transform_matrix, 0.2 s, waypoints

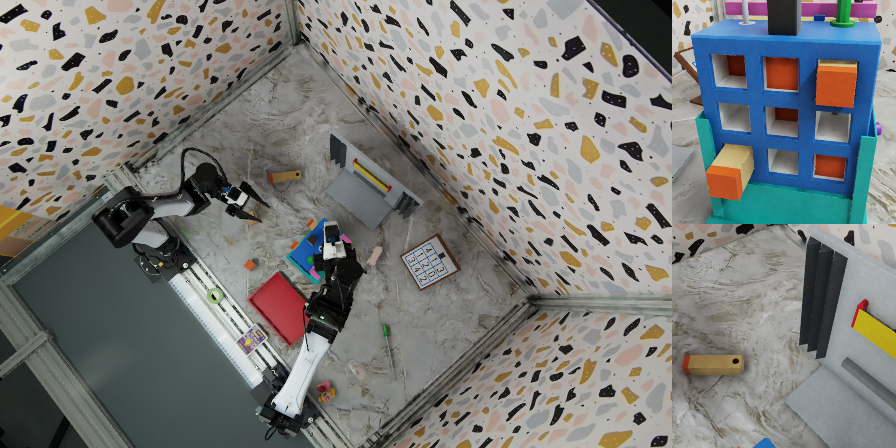R 387 -40 340, 49 74 -46, 84 -55 0, 10. L 288 152 173, 35 -94 -4, -94 -35 0, 43. Camera 289 -169 1508, 10 12 -99, 76 -65 0
right matrix: 0.254 0.835 0.487 0.387 0.389 -0.550 0.739 -0.040 0.886 0.001 -0.465 0.340; gripper: 0.010
left matrix: 0.016 -0.937 0.348 0.288 -0.033 -0.349 -0.937 0.152 0.999 0.003 -0.037 0.173; gripper: 0.043

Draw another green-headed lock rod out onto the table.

right matrix: 0.277 0.835 0.475 0.383 0.407 -0.550 0.729 -0.043 0.870 -0.009 -0.493 0.375; gripper: 0.000
left gripper: 0.044
